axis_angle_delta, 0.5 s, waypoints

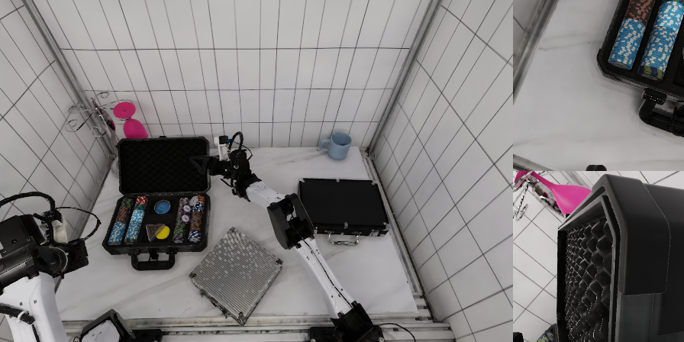R 574 149 133, 41 91 2, 66 -29 -69, 92. L 167 398 217, 48 19 -85, 37 -93 0, 0. Camera -126 -59 881, 65 -1 -76, -1 -100 -1

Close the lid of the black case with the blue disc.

right position: -2.4 0.9 4.1; rotation: -0.58 -0.81 0.03 18.7; gripper: 9.3
left position: 0.0 0.0 0.0
